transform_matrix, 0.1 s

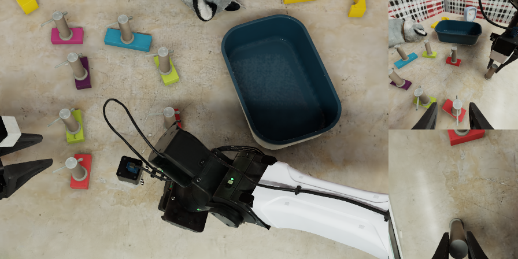R 183 45 60, 11 45 -89, 96 -26 -1, 20. L 231 235 154, 41 -81 -42, -89 -45 0, 37. Camera -2 0 853, 36 0 -93, 0 -100 0
right matrix: 0.241 0.964 0.110 0.183 0.853 -0.264 0.449 0.045 0.462 -0.014 -0.887 0.060; gripper: 0.020
left matrix: 0.185 -0.894 0.408 0.231 -0.376 -0.448 -0.811 0.235 0.908 -0.004 -0.419 0.154; gripper: 0.037

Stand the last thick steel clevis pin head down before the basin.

right matrix: 0.239 0.962 0.130 0.185 0.850 -0.272 0.450 0.046 0.468 0.003 -0.883 0.061; gripper: 0.000
left gripper: 0.038
